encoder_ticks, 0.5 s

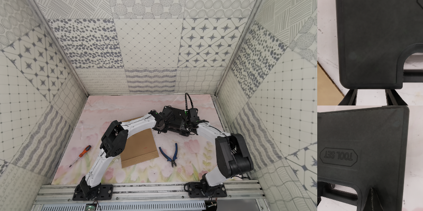R joints 12 89 49 -17 2 26, 366 -235 79, 53 7 -85, -21 -95 -21, 0. L joints -49 134 111 -48 -11 -28, 366 -73 50, 33 -11 -94, -34 -94 -1, 43. Camera -110 -42 874, 64 -1 -77, -2 -100 0
2185,3059,2608,1853,2072,2349,0,1489,3578,3308,1499,1917,1735,43

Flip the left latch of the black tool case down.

2185,3066,2601,1840,2072,2348,0,1489,3579,3309,1499,1918,1736,36
